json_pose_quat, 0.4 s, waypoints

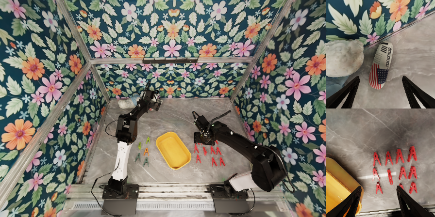R 264 -186 110, 22 -4 -98, -14 -99 1, 74. L 618 141 84, 66 -17 -73, -43 -88 -19, 87. Camera -109 54 904, 63 1 -77, 0 -100 -1
{"right": {"position": [0.264, -0.186, 0.110], "rotation": [0.012, 0.991, -0.069, 0.110], "gripper": 0.074}, "left": {"position": [0.618, 0.141, 0.084], "rotation": [0.005, -0.898, 0.242, -0.368], "gripper": 0.087}}

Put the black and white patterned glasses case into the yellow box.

{"right": {"position": [0.239, -0.254, 0.106], "rotation": [0.065, 0.988, -0.073, 0.120], "gripper": 0.080}, "left": {"position": [0.624, 0.148, 0.039], "rotation": [0.003, -0.906, 0.251, -0.341], "gripper": 0.088}}
